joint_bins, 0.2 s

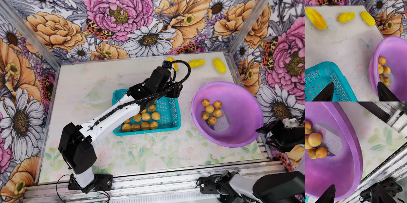R joints -47 84 76 -84 -15 4, 192 -446 174, 17 19 -97, -76 -59 -26, 59. L joints -41 112 96 -22 4 -29, 411 -82 206, 54 -58 -61, -40 -81 42, 62. Camera 45 4 822, 42 2 -91, 2 -100 -1

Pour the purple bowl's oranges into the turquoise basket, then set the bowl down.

128 128 128 128 128 128 165 123 161 165 121 147 125 155
